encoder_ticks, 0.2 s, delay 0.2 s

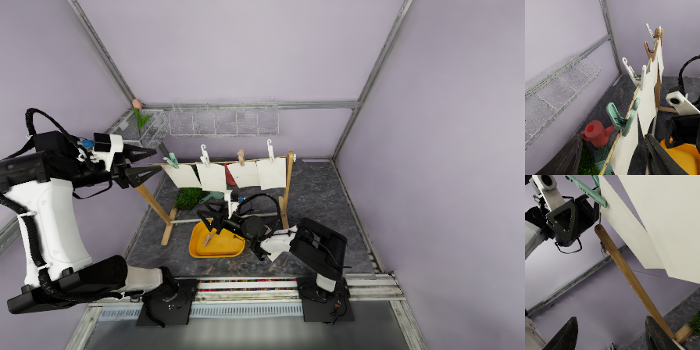R joints 62 105 47 81 -8 42, 211 139 293, 32 87 38, 82 -5 -57, 61. L joints 25 84 114 -90 78 74, 277 251 466, 50 -85 -19, -86 -45 -25, 58. Camera -49 -63 792, 64 0 -77, -1 -100 0
2751,3239,2579,2965,1960,2523,61,2328,3005,3349,1020,2933,2885,58

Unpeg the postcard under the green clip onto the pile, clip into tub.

2758,3256,2589,3001,1990,2511,62,2323,3010,3356,1019,2972,2911,58
